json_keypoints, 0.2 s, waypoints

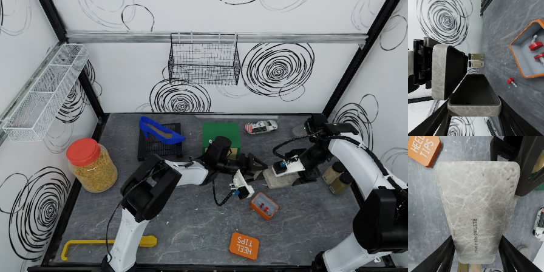R 298 -250 162, 5 28 -96, 96 26 13, 67. L 322 -150 139, -5 -97 -24, -5 25 -97, 69. Camera -117 58 861, 64 -1 -76, 0 -100 1
{"right": {"points": [291.6, -282.9, 277.2, 256.2, -261.0, 156.5, 339.7, -238.4, 167.6]}, "left": {"points": [328.7, -33.4, 168.4, 320.0, -138.6, 96.2, 324.6, -160.5, 181.9]}}

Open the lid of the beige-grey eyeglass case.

{"right": {"points": [291.8, -280.1, 279.4, 259.7, -255.6, 160.2, 332.5, -235.3, 169.1]}, "left": {"points": [327.9, -28.2, 174.6, 319.1, -137.3, 120.0, 322.1, -150.0, 165.4]}}
